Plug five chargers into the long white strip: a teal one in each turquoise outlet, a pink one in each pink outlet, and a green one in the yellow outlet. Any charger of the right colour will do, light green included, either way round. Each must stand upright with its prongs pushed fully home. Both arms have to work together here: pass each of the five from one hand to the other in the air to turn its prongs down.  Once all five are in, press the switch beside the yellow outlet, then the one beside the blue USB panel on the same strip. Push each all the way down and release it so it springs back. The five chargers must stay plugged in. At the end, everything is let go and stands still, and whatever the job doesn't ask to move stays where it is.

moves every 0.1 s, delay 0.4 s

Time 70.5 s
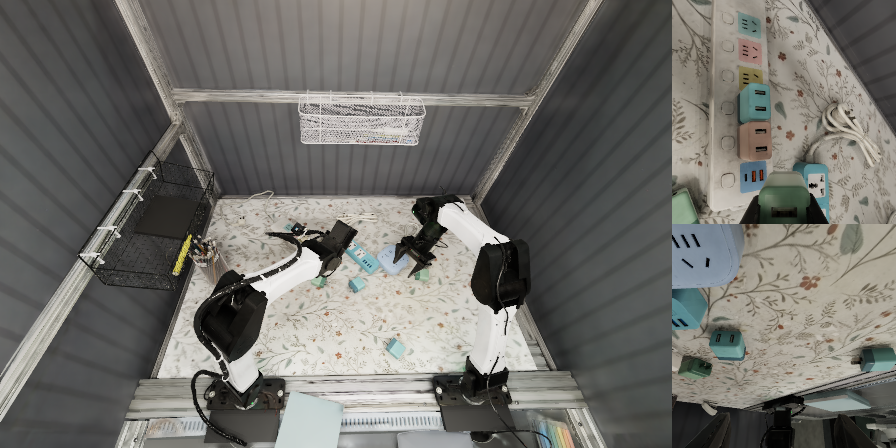C551 R557692359459586469560500420062 L489685385481568571561452563025

R539504501506497492500 L479506521488501507490
R541504501507497492500 L478507519487501508490
R542504501507496492500 L479507520486501508490
R546506501507496491500 L477506527486500509490
R539504502506497492500 L478508520487500507490
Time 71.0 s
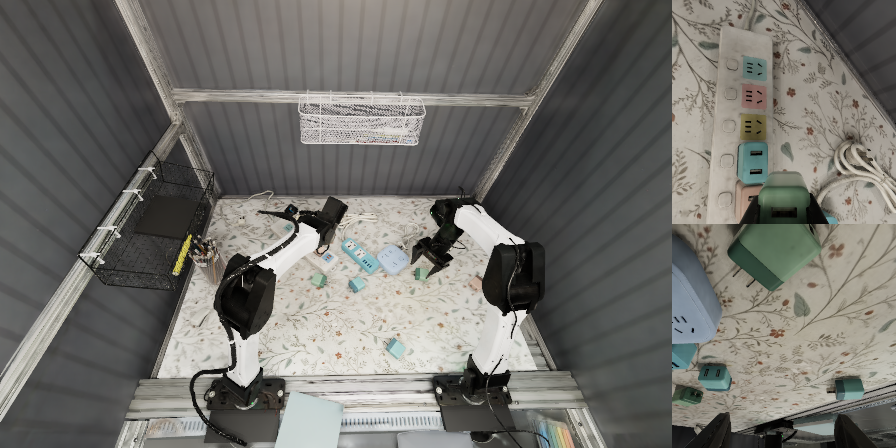C551 R572695361466590475559500420062 L479684398471572563562464570025

R540505502506497492500 L478512513486500508490
R542505501507496491500 L481513510485500508490
R547506501507496490500 L482512515486500508490
R539503501506497492500 L483513509487500507490
R540503503506497491500 L485518498487500506490
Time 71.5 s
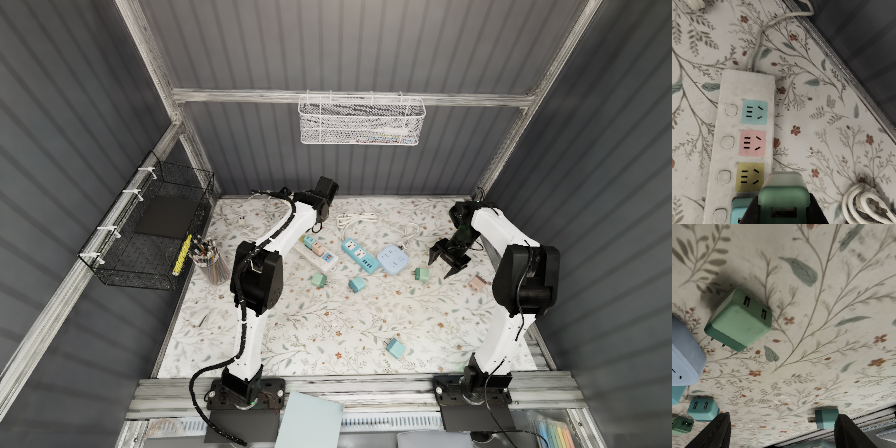C551 R587698362473594480559500419062 L471684409463575555561475575025

R541505502506496491500 L490521491487500506490
R547506502507496490500 L494522491488501505490
R540504501506497491500 L496519494491501504490
R540503502506497491500 L498522492491501504490
R538503503506496491500 L500522491492501503490
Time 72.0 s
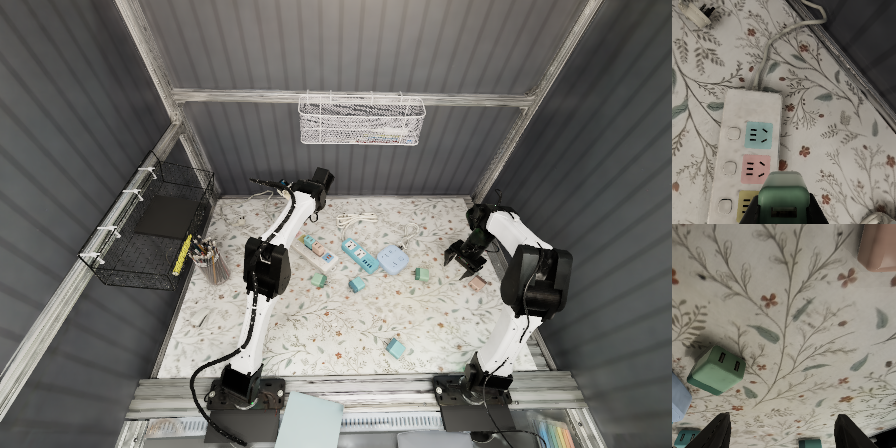C551 R601701363481597485560500420062 L467687414458578547561486578025

R538503503506496491500 L502522491492501503490
R536503501505497492500 L502523490493501503490
R530502501504497493500 L501523490493500503490
R524501501503497494500 L502523490493500502490
R520501501503497494500 L503519492494500502490
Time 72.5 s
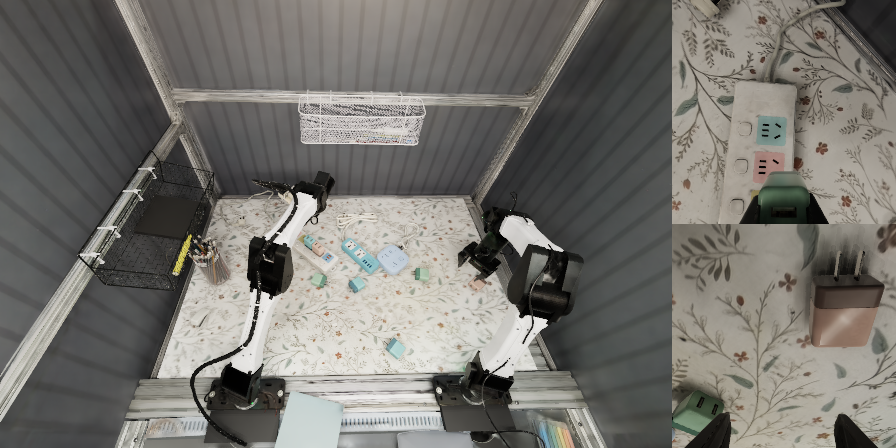C551 R615705364489599491560500420062 L467691413456579542561492579025

R518502500502498495500 L503519491494501502490
R517502499502498495500 L503520491494501502490
R516502499501498496500 L503520490494501502490
R515502498501498496500 L504518492495500501490
R515502499501498496500 L504517493495500501490
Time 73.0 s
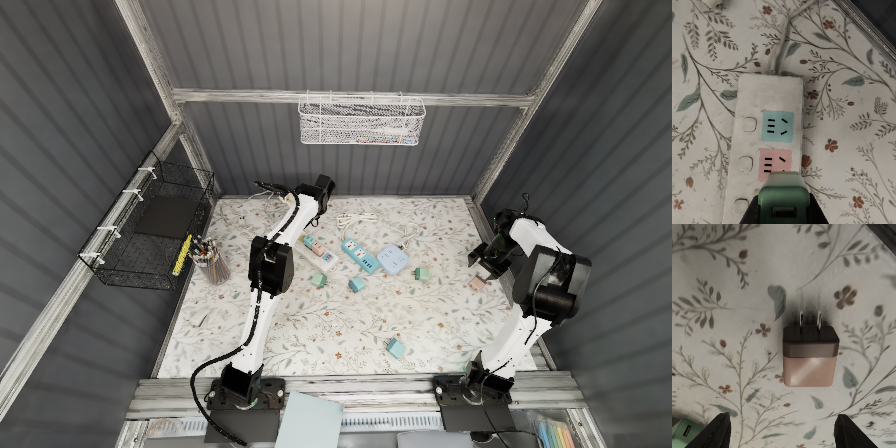C551 R623706364494600495560500420062 L467695412455580539561495579025

R513502499501499496500 L504516493495500501490
R510502498500499497500 L503515493495500501490
R508502498500499497500 L502513494496500501490
R507502497 L502510494496501501490
R507502497 L502510494496501501490
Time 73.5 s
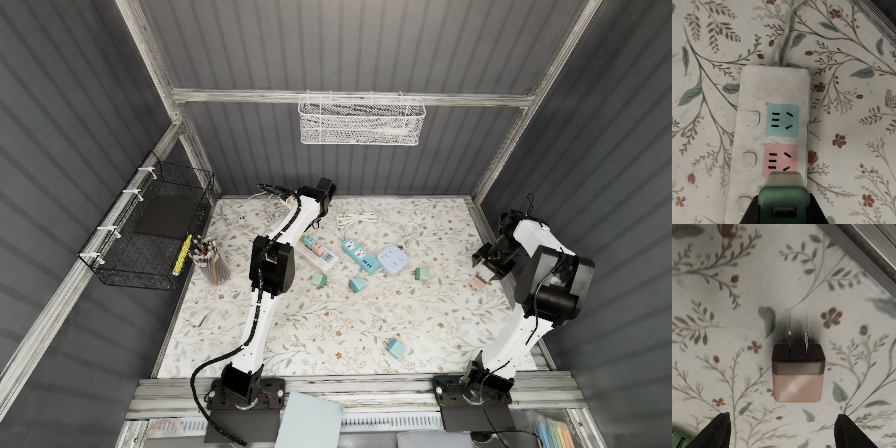C551 R627706365496600498561500420062 L468698411455581537561498579025

R506501497 L502510494496501501490
R505500498 L502509494496501501490
R503500499 L501509494496500501490
L500508495497500501490
L499505497
